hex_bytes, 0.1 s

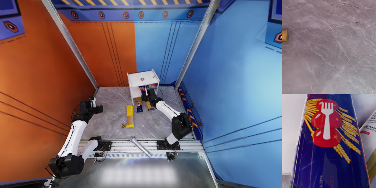R 51 676 556, -25 57 78, 95 1 31, 86. L -414 679 409, -11 69 72, 99 0 15, 87. Camera 890, 0 76 65, 100 1 0

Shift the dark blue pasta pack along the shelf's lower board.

7FA7F68037F57F88191E1800800800800800800195
